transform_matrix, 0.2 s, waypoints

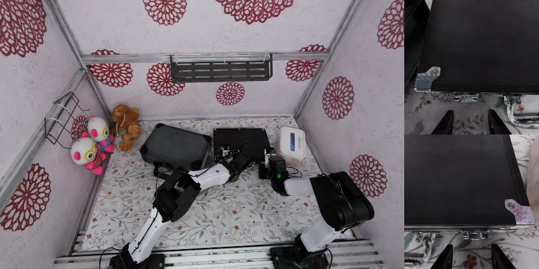R 389 -268 31, 75 -3 -66, -4 -100 0, 44. L 395 -70 42, 67 -1 -74, -3 -100 -1, 41. Camera -95 71 868, 65 -3 -76, -5 -100 0
right matrix: 0.657 -0.038 0.753 0.389 -0.025 -0.999 -0.029 -0.268 0.754 0.000 -0.657 0.031; gripper: 0.044
left matrix: 0.741 -0.028 0.671 0.395 -0.030 -1.000 -0.008 -0.070 0.671 -0.015 -0.742 0.042; gripper: 0.041

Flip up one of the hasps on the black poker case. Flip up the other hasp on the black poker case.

right matrix: 0.646 -0.036 0.763 0.394 -0.017 -0.999 -0.033 -0.270 0.763 0.008 -0.646 0.028
left matrix: 0.751 -0.042 0.659 0.401 -0.043 -0.999 -0.015 -0.068 0.659 -0.017 -0.752 0.031; gripper: 0.039
